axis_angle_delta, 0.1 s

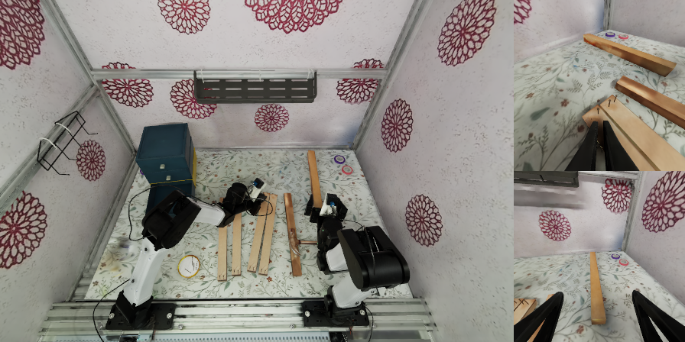R 350 -316 143, 98 -18 -7, -18 -98 1, 94. L 432 -91 35, 56 -71 -44, -78 -62 2, 7. Camera -111 -55 872, 64 -1 -77, -1 -100 0

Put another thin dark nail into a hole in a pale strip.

right position: 0.0 0.0 0.0
left position: -2.3 2.4 4.0; rotation: -0.23 0.68 0.70 6.6; gripper: 0.6
